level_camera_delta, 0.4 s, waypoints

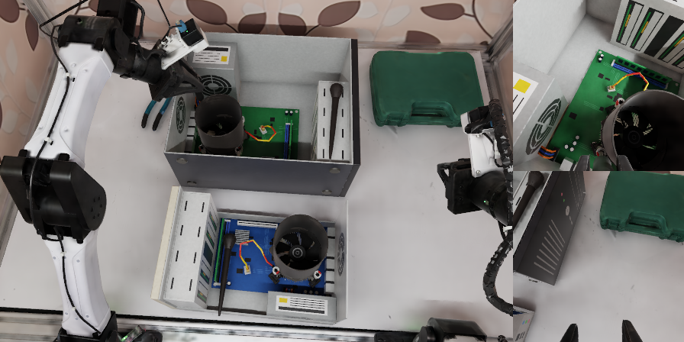R 299 599 269, -12 72 68, 99 1 16, 29. L -136 656 484, 70 70 16, 31 -10 -95, 17. Camera 857, -2 91 41, 100 2 0

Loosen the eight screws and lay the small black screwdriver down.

R500500500500500500499 L492505503495441505483
